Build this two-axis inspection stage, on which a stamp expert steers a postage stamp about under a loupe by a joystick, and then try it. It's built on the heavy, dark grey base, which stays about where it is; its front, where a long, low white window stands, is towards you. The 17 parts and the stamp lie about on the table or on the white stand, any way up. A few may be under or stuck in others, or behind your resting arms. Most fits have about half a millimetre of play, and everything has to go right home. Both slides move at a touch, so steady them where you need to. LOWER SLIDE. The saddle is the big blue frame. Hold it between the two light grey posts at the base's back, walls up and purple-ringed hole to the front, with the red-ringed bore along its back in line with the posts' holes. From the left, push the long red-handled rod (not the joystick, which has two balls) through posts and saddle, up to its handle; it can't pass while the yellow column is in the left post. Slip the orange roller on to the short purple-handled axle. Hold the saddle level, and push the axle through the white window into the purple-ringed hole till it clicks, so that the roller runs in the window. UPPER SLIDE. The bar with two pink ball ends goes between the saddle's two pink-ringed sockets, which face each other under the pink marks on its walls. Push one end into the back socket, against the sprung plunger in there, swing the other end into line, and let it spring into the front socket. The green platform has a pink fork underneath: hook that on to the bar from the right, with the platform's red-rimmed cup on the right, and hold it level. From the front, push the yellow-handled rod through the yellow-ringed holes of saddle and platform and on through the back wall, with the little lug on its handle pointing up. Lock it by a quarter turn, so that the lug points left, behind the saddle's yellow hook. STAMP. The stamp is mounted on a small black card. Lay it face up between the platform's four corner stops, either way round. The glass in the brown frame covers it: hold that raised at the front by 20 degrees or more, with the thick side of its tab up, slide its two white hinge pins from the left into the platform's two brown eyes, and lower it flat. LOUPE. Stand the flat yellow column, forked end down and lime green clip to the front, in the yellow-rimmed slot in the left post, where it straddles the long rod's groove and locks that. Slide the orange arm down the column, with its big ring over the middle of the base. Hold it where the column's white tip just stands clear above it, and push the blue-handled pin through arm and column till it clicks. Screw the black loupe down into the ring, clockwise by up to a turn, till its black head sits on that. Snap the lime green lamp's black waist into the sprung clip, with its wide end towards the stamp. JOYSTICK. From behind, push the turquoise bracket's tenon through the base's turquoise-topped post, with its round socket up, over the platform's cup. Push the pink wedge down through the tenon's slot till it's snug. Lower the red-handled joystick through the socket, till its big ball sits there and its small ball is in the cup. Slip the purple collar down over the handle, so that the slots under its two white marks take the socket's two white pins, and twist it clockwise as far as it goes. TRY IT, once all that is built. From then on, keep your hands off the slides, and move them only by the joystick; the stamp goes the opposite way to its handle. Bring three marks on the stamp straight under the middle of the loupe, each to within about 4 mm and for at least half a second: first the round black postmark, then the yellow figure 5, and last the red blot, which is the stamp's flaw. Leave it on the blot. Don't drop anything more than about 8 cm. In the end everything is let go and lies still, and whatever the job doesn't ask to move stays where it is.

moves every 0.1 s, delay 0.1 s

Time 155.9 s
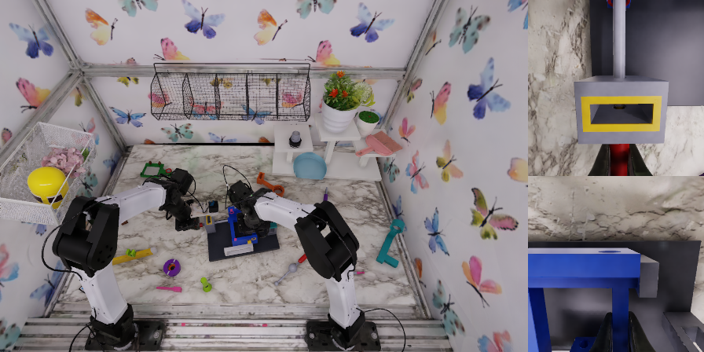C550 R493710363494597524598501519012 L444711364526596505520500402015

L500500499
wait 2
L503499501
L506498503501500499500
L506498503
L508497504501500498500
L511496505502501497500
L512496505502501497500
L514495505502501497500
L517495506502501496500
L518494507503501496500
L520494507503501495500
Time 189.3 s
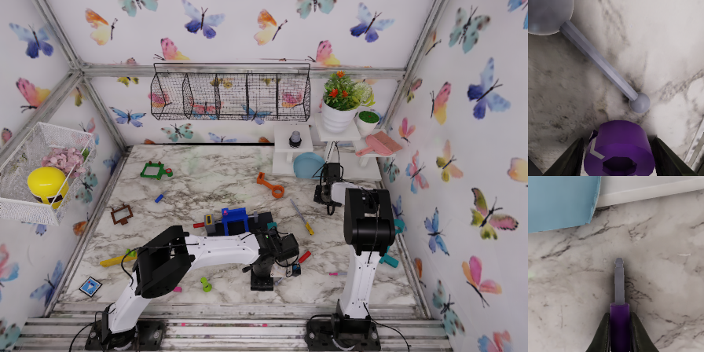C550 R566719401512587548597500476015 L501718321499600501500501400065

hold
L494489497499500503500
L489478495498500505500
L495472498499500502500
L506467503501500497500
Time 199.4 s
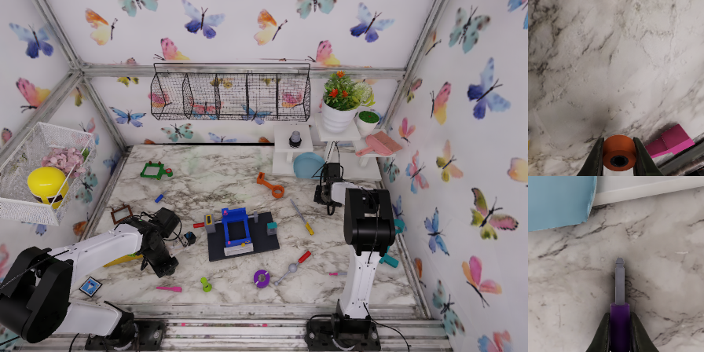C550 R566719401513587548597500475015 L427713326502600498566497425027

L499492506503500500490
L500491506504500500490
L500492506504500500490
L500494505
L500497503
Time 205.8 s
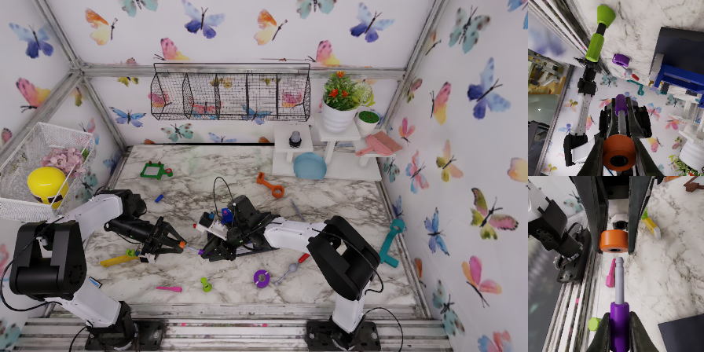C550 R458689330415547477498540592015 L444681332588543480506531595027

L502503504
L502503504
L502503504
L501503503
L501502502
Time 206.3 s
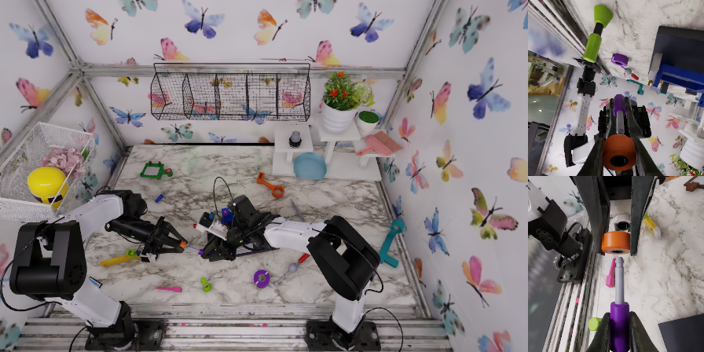C550 R458689330415547477498540592015 L444682333588543481506529595027

L500502502
L500502501
hold
hold
hold
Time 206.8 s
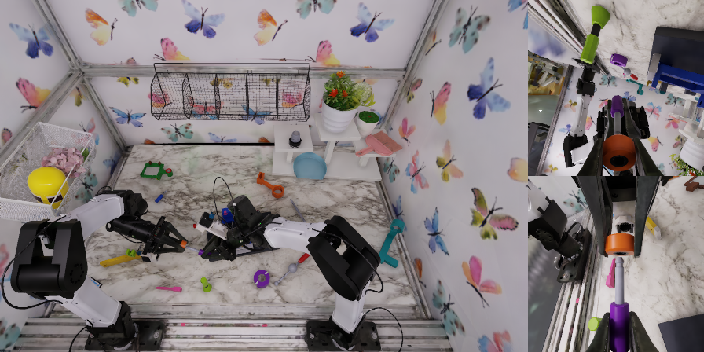C550 R458689330415547477498540592015 L444682333588543481507529595027

hold
L501500499
L502500499
L503501499
L504501498
L505502498
L507503498
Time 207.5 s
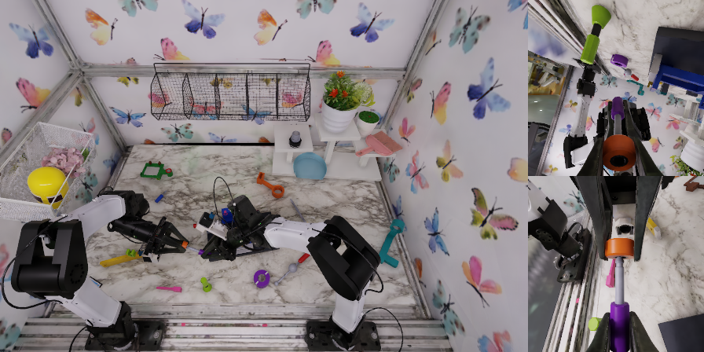C550 R458689330415548477498540591015 L445683333588543480507530595027

L506502499
L506502499
L506501499
L505501499503500502490
L505501499503500502490
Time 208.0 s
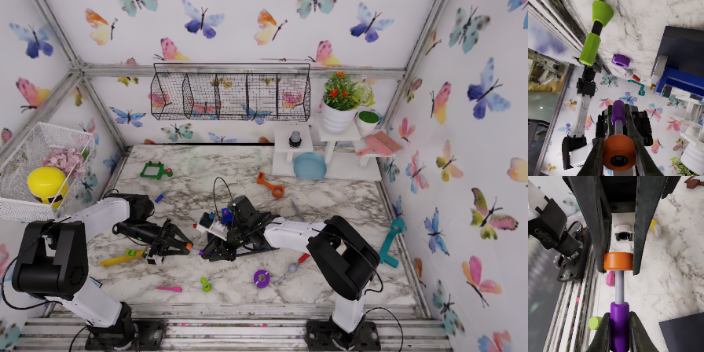C550 R458690330415548477498541591015 L448684332588542479507532595027

L505502499503499501490
L505501499503499501490
L505502499
L506502499
L505502499
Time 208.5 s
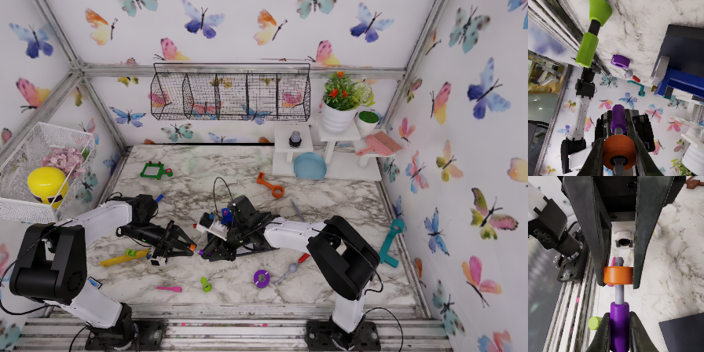C550 R458690330415548477498541591015 L451686331588542480507531595027

L505502499
L506502499
L505502499
L503501500
hold
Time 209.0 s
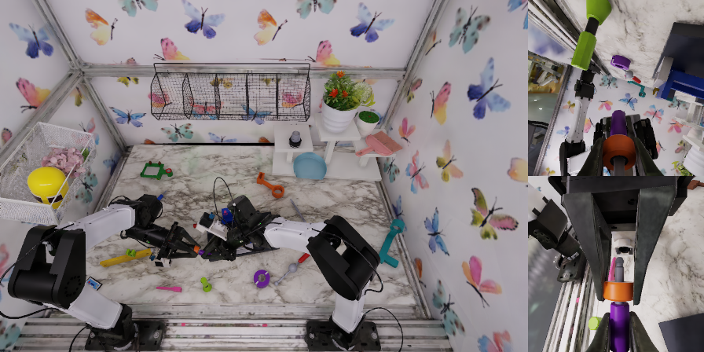C550 R458689330415548477498541591015 L453687331588542480507531595027

hold
L499500500503500502490
L498500500503500502490
L498500500503501502490
hold
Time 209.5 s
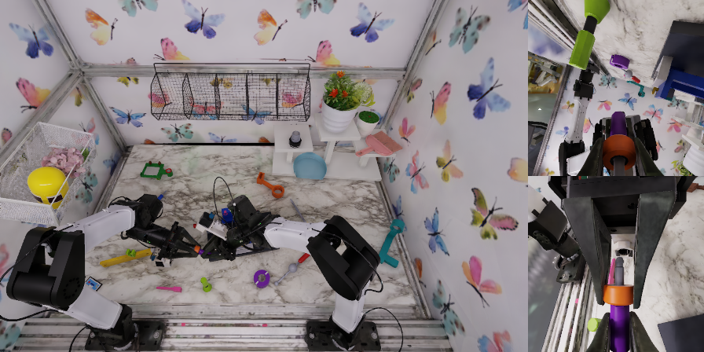C550 R458689330415547478498540592015 L454687331588542481506530595027

hold
hold
hold
hold
hold
L499500499499500501515
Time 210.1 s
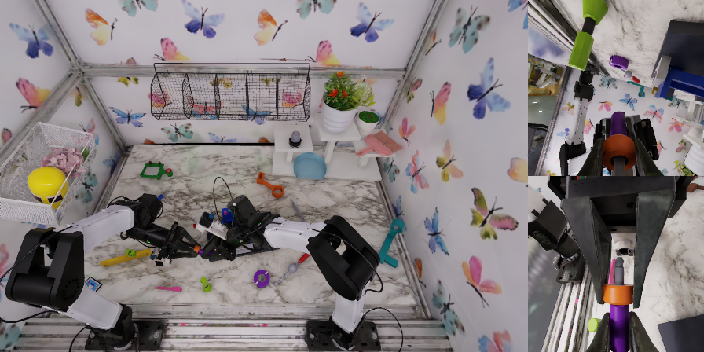C550 R458689330415547478498540592015 L453687331588543481507528596027

L500500500499500501515
L500500500499500500514
L501498502
L502497502
L502497503
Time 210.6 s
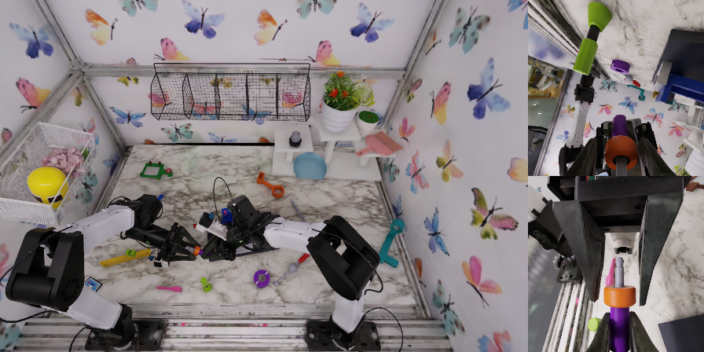C550 R458689330415548477498540592015 L453687330587545480507530595041

L502497503
L502497502
L502498502
L501499501
hold
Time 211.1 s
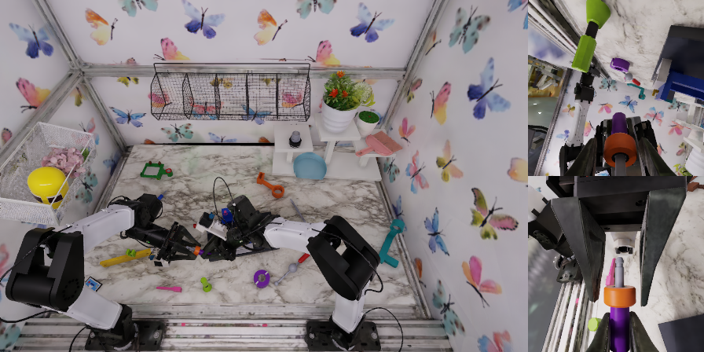C550 R458689330415548477498540592015 L453687331587545480507529595041

hold
hold
hold
hold
hold
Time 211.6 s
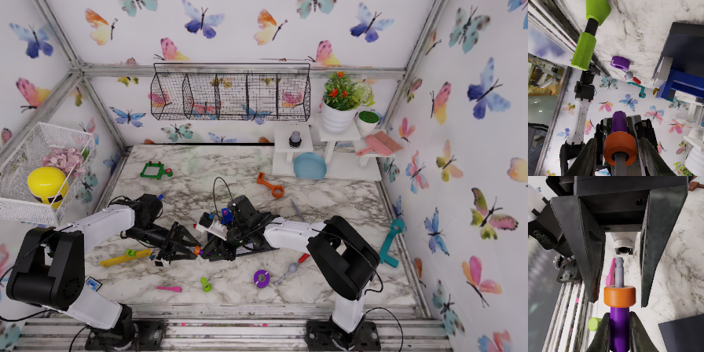C550 R458689330415548477498540592015 L453687331588543480507529595041

hold
L490496495500502501500
L480491490499504501500
L473490493503506504500
L469492496506507507500
R505513502494514489490 L474496499514511510500
R511526504488527478490 L477499503521513511500
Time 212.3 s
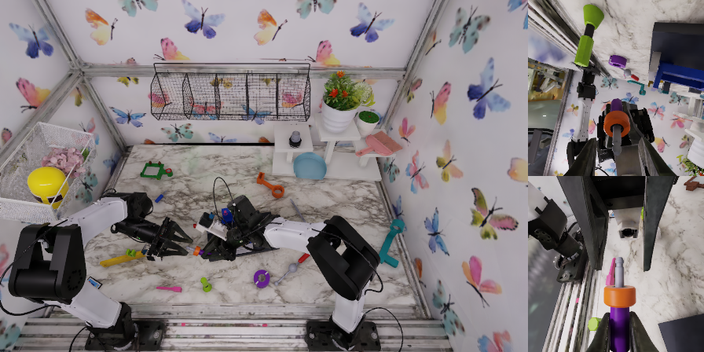C550 R458690330415548478499541591015 L446683333587546481509522597041

R519534500485537471490 L481500502525516513500
R526538491484541469490 L481499502527516514500
R534536490487544471490 L480495502530518516500
R539533493490547473490 L479490504534519518500
R543527498494549476490 L477487506536521520500
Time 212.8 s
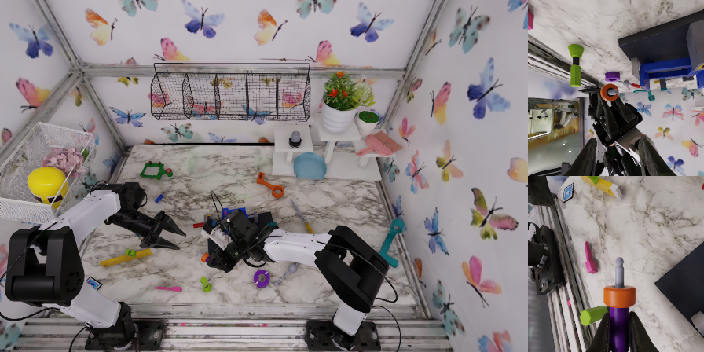C550 R463699326429571499546547575015 L441682337578561485526491596041

R545522501498549479490 L475486507537521521500
R547517505502549484490 L474485508536522522500
R549513508506549488490 L473483508536521524500
R545506509510547494490 L471480509535521525500
R540499510513544500490 L470477510536521526500
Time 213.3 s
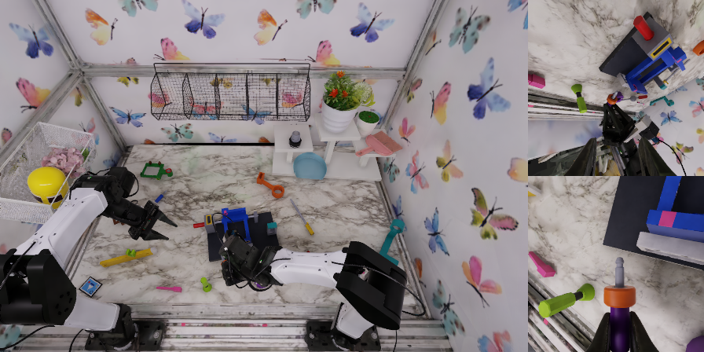C550 R477705323453584527585535539015 L434675341562578501552459575041

R530513507510528499490 L468473511535521528500
R523528505505513496490 L467470510535520529500
R515526505503506496490 L466466510534519531500
R509519505503504496490 L464463509534518532500
R506509505503503498490 L463459507533518534500
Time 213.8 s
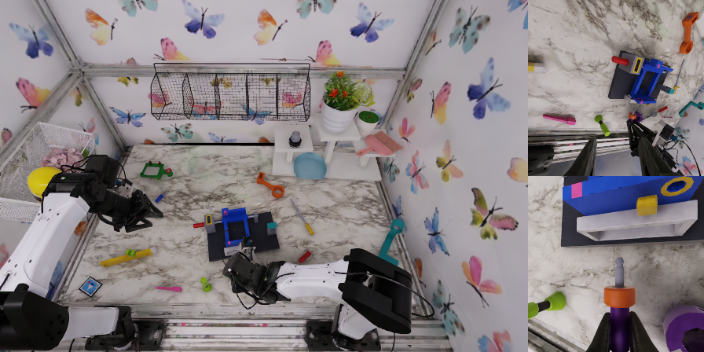C550 R484710322463583541593531521015 L426665345544587521576451543041

R506505506504503498490 L462456506533517536500
R507506505503503498490 L461452503532515537500
R507507505503503497490 L460448500531513538500
R507507504503503497490 L461445497530510538500
R506506503502502498490 L462443494528508537500
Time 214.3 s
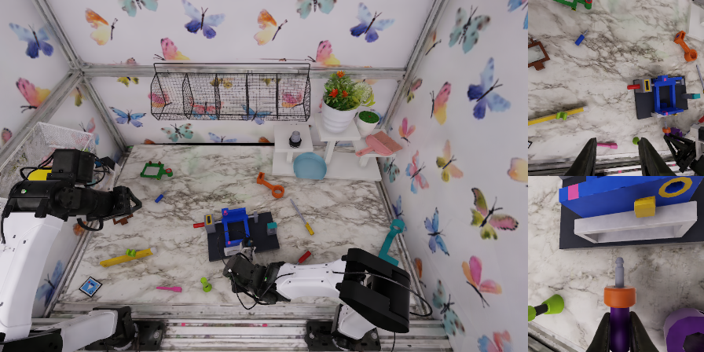C550 R484711323464583543593531520015 L414647345518585550597476506041

R504503502 L472452493523504527500
R502500501 L482460494519501517500
L500476514514509512500
L514485534512518511500
L530498553509527511500
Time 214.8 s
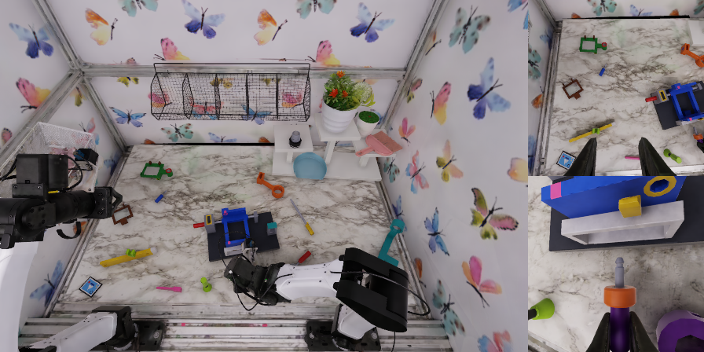C550 R486712323466582545594529519015 L410634343506574566600498493041

L540508565507532511500
L549518565506534510500
L552521560507534509500
L555522551509534507500
L556526546509534506500
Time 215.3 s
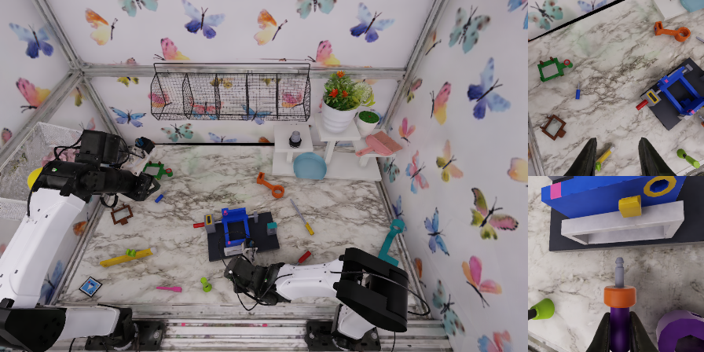C550 R486712323466582545594529519015 L427646363524580555588506453041

L559534541507533505500
L560540536507533505500
L561543529507532504500
L561545524507532503500
L560546517507531502496
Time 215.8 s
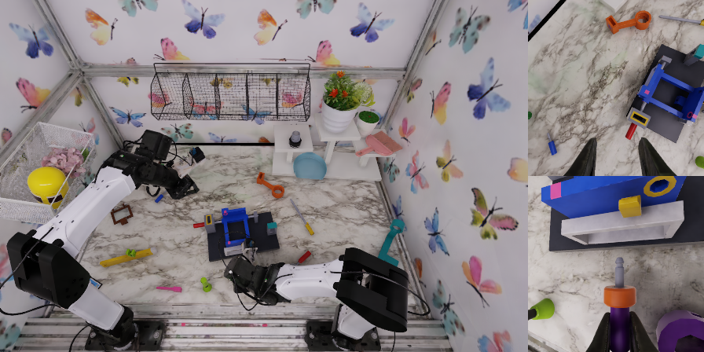C550 R486712323466582545594529519015 L450666374540584538560508420041

L559549513507531502500
L554550507506529502500
L550551503505526502500
L536542498503518502500
L524533494500511502500
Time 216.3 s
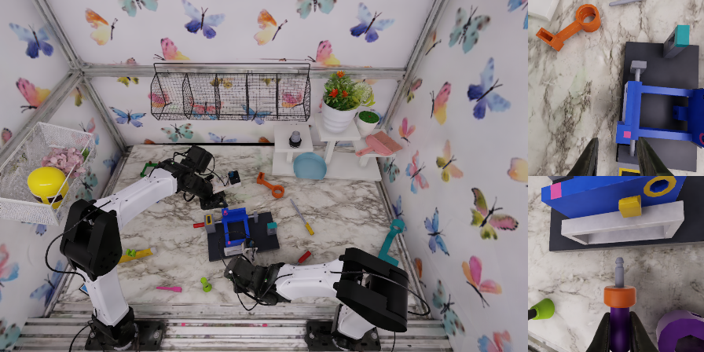C550 R486712323466582545594529519015 L471688375547586519526506404038

L512517498501506501500
L506506502502503499500
L504501505503501499500
L504500505504501499500
L503500505504500499500
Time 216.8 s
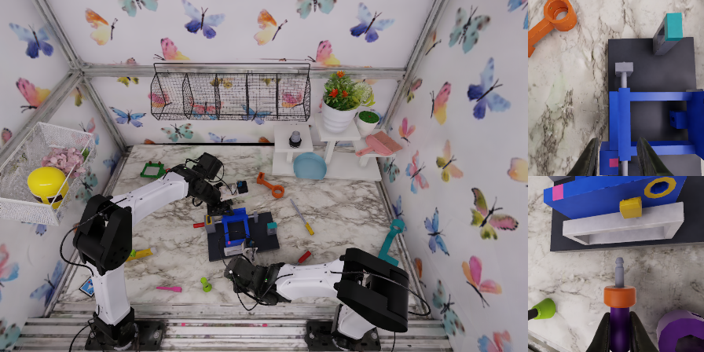C550 R486712323465582545594529519015 L475695372547587513519504402038

L503500505504500499500
L502501504
L501501502
hold
hold
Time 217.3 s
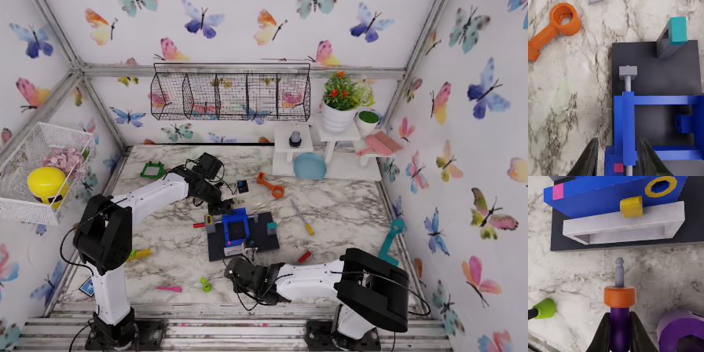C550 R486712323465582545594529519015 L476695373548586515519506402038

hold
hold
hold
hold
hold
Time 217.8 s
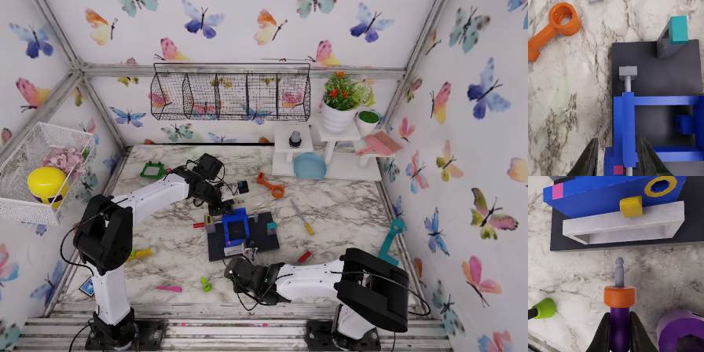C550 R486712323465582545594529519015 L476695373548586516519507402038

hold
L500498500
hold
L500498500
L500498500
L500498500
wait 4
L501497500
L502495500
L506499504502501499500
L510502509504501498500
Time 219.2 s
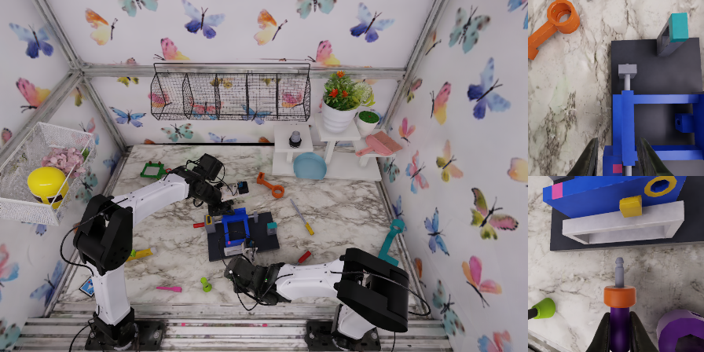C550 R486712323465582545594529519015 L476695373547587515519507402038

L510502510504500498500
L510507510503500498500
L509512508
L508515507
L507516506
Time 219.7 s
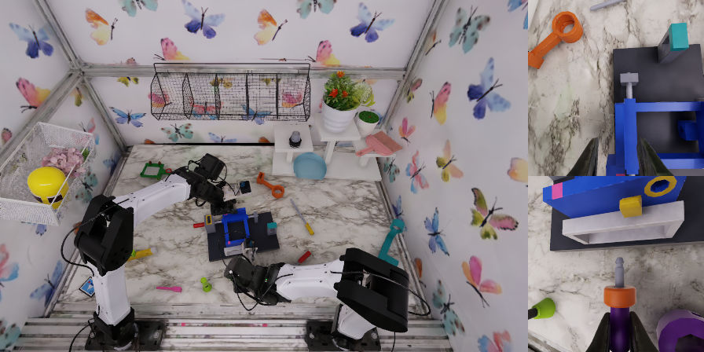C550 R486712323465582545594529519015 L478695374549585517518510402038

L505518504498499501495
L504519503497499501495
L504520502497498502500
L504519503497498501500
L504515503
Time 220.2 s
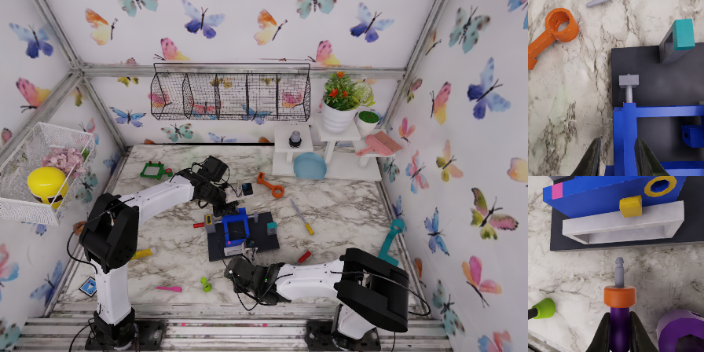C550 R486712323465582545594529519015 L479698374548586516517509402034

L502513504
L502511504
L502511503
L501511503
L501511503
L501510502
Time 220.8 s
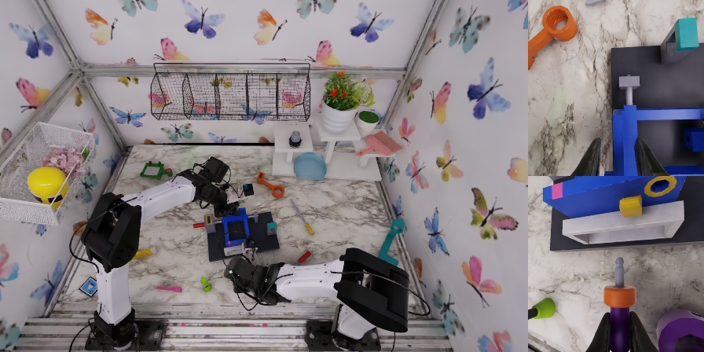C550 R486712323465582545594529519015 L480699374548586516518508402034

L501506502
L500502501
hold
L500499501501500500467
L500499500501500500467
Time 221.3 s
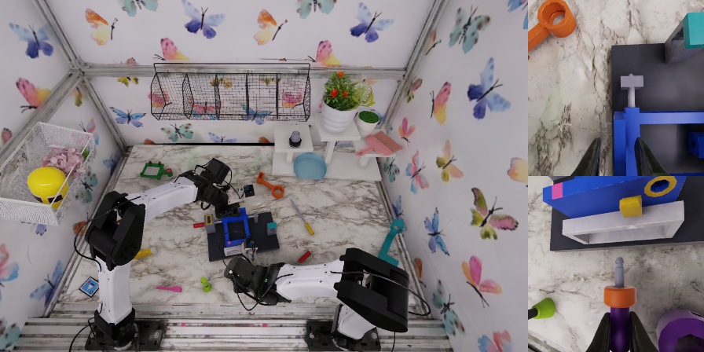C550 R486712323465582545594529519015 L480702375548586516519507402024

L500500500500500500486
L499499500501500500492
L499499500501500500492
L499499500501500500492
hold
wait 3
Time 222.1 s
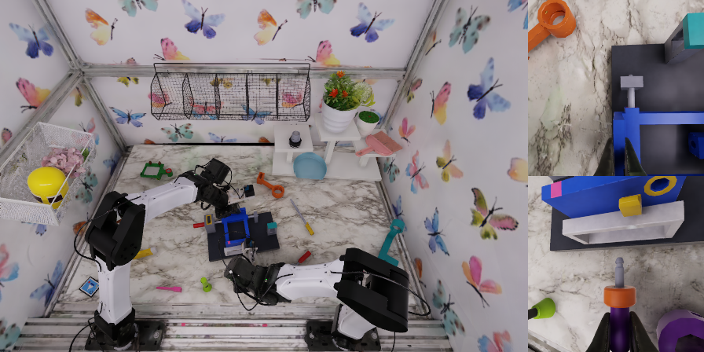C550 R486712323465582545594529519015 L480702375548586516519507402009

L499499502496500500492
L498498504491500499492
R498501503 L499498504492500499492
R497501506501499500490 L500498501493501498492
R496501509 L501498501496500498492
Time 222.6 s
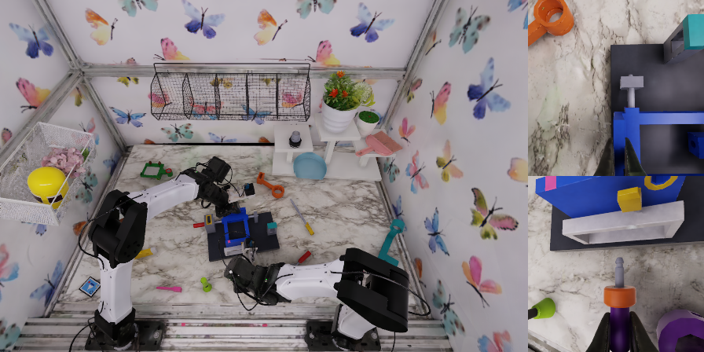C550 R486712323465582545594529519015 L480702375548587512519503402009

R496501508 L501498501497500498492
R496502509 L501498501497500498492
R495504509 L501498501497501498492
R496505510500500500490 L501498501497501499492
R495505508 L501497500
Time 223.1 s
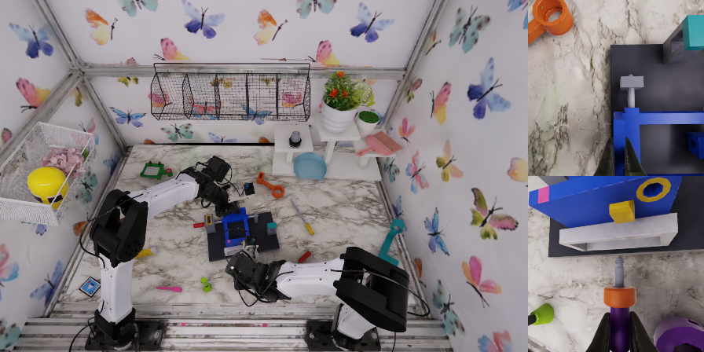C550 R486712325465582545594529518015 L480702375548587510519501402009

R495503506 L501497500
R494501504 L501497500
R494501504 L501497500
R494501504 L501498500
R494501504 L501497500
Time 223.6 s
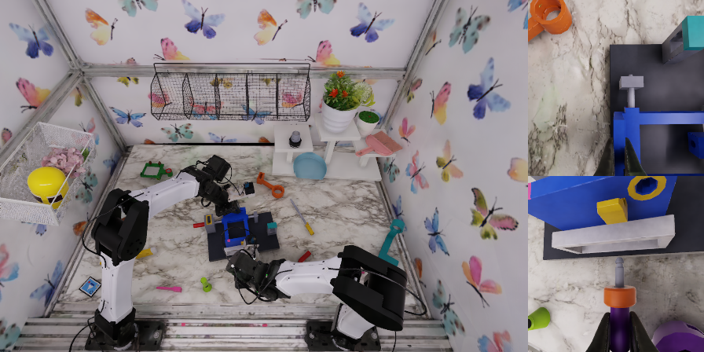C550 R487713326466583545594529518015 L480702375548587509519500402009

R495500504 L501498500
R496499503 L501498500
R498499502 L501498500
L501498500
L501498500
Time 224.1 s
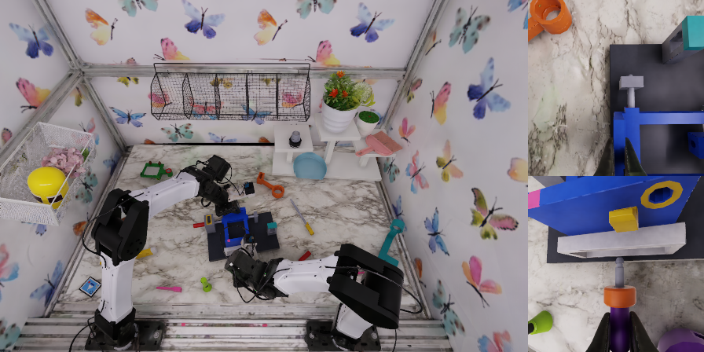C550 R485713327465582545594530519015 L480702375548587509519500402009

L501498500
L501498500
L501498500
L501498500
L501498500
L501498500
L501498500
L501498500
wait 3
L501498500
hold
R499500502 L501498500
R499500505501499499490 L502498499
R498500507 L502498499
R497498508 L501498500
R496497509
R496497508501499502490
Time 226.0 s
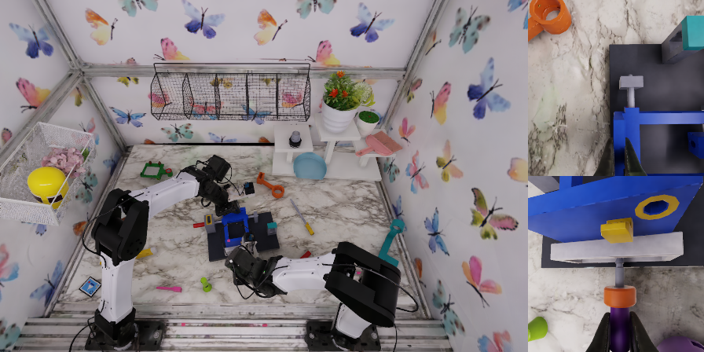C550 R485714329466583545594528519015 L480702375548587509519500402009

R496498505
R497498502
R497499500
R498499500
hold
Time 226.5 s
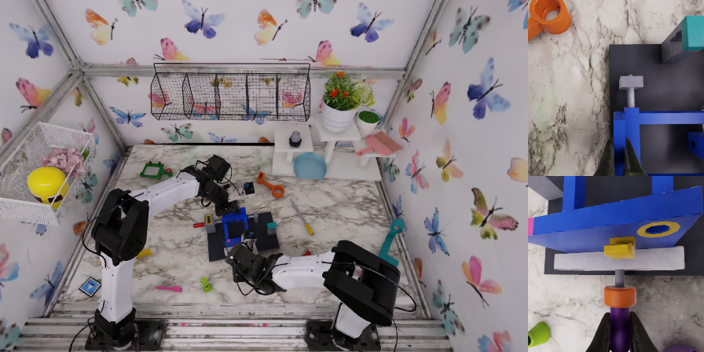C550 R485713331465582545594529519015 L480702375548587509519500402009

hold
hold
hold
hold
hold
L501499500502500500492
L502499499
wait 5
L500499500503500500492
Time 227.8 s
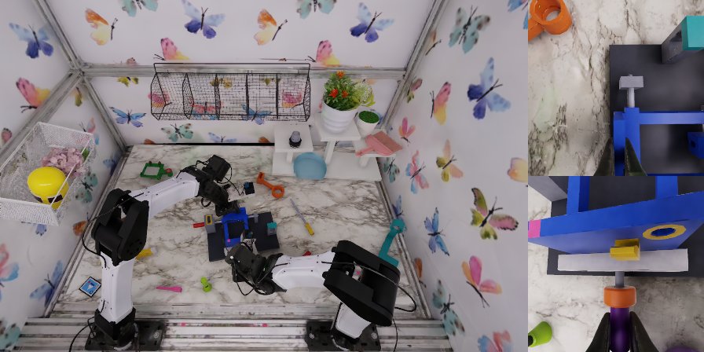C550 R484713331464582546593530520015 L480702375548587509519500402009

L500499500503500500492
hold
hold
hold
hold
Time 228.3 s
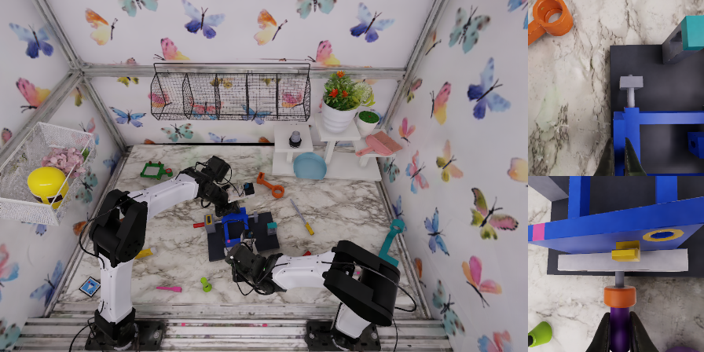C550 R484713331464582545593530520015 L480702375548587511519502402009

R500501501
R500501502
R500501503
R500501505
R499500507
R498499509
R496498507
R495496509
R494495512
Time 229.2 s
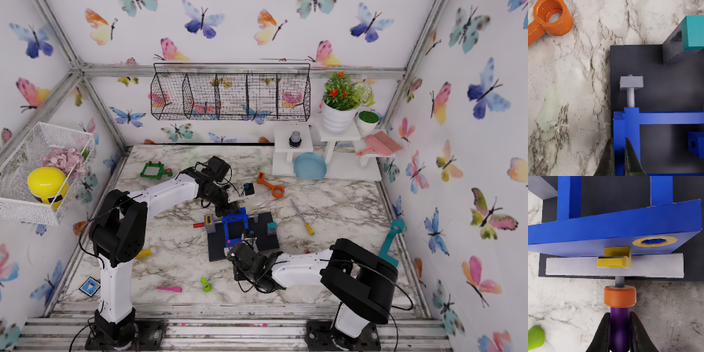C550 R485714332465583544594529520015 L480702375548587511519502402009

R494494512
R494493515502501502490
R493492518503502502490
R500500500500500500490
hold
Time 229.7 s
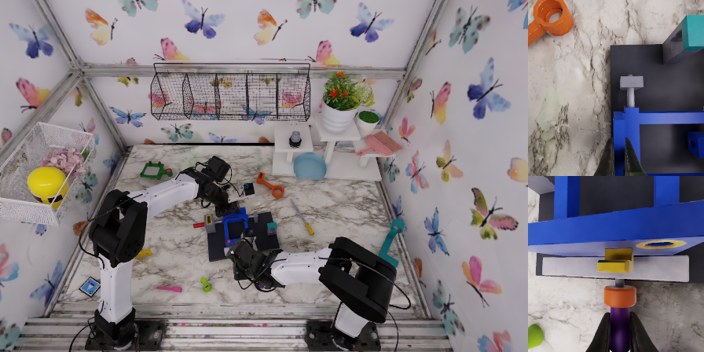C550 R485715332466584541594528521015 L480702375548587511519502402009

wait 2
R501497500502503500490
R502494498505505500490
R502494497505505501490
R501493494504504501490
R500492494503502502490
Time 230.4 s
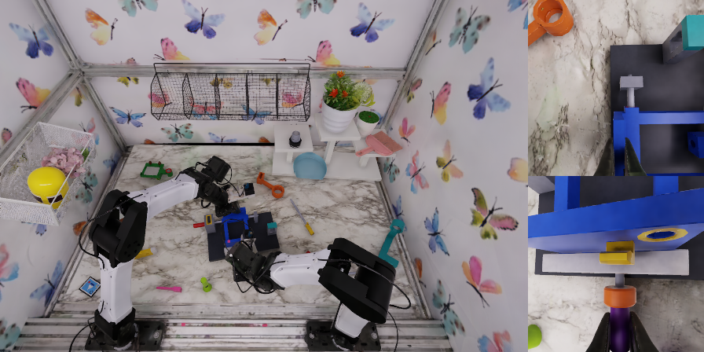C550 R485715331467584544594527520015 L480702375548587511519502402009

R499490493502501502490
R501491495
R501492497
R502494499
R503495499
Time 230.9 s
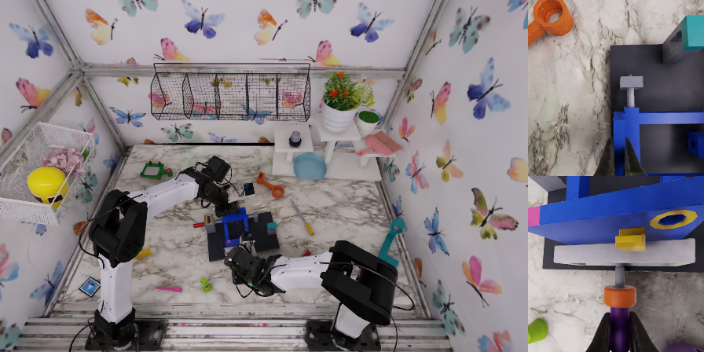C550 R484714330466583545594528521015 L480702375548587511519502402009

R503495499
R503495499
R502496499
R502498499
R502500499
